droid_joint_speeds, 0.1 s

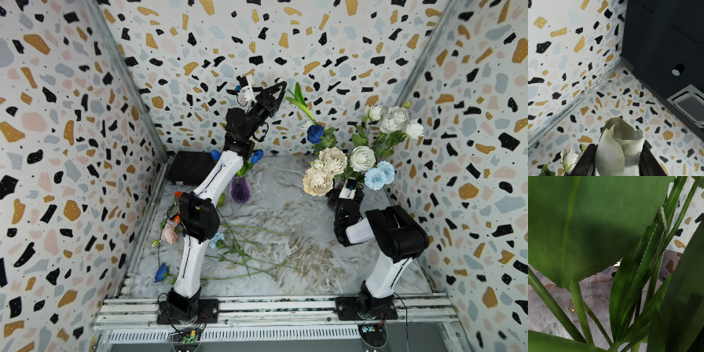R joints 11 105 28 79 29 -2, 429 -304 158, 95 -30 3, -30 -95 2, 92. L joints -26 129 133 33 25 -75, 517 -14 542, 48 -68 55, -71 7 70, 30. Camera -130 61 881, 64 -2 -76, -2 -100 1

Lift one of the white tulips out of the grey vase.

[0.01, 0.00, -0.02, 0.01, 0.02, 0.01, 0.00, 0.29, -0.39, -0.75, 0.13, 0.55, 0.36, 0.73]
